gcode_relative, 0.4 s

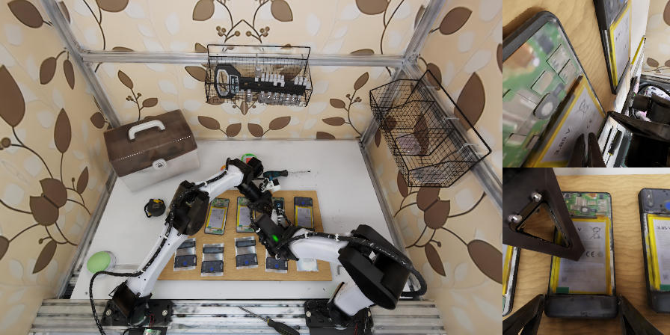R 264 -127 35, 63 -5 -77, -6 -100 1, 72. L 324 -117 32, -50 -67 -55, -32 -45 83, 2. Camera -123 -33 894, 61 0 -79, 0 -100 1

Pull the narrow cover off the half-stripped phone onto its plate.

T1 G91 G1 X0.1 Y0.0 Z12.1 A0.0 B0.3 C0.1 S30.6
T2 G91 G1 X0.0 Y0.0 Z0.0 A0.0 B0.0 C0.0 S2.7
